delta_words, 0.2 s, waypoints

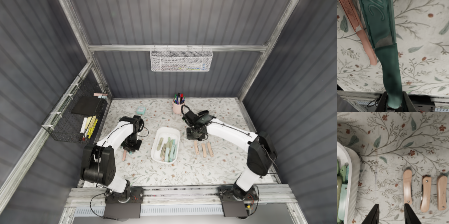R 150 756 427, -2 96 29, 100 2 -1, 30. L -223 777 341, -19 97 -15, 97 16 -19, 17. Camera 880, 0 77 64, 100 0 0

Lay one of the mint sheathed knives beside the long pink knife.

R left 18 up 1 near 17 tipnear 2 cw 2 tipright 1 close 1 L left 24 down 11 away 4 tipaway 2 ccw 2 tipright 2 close 17
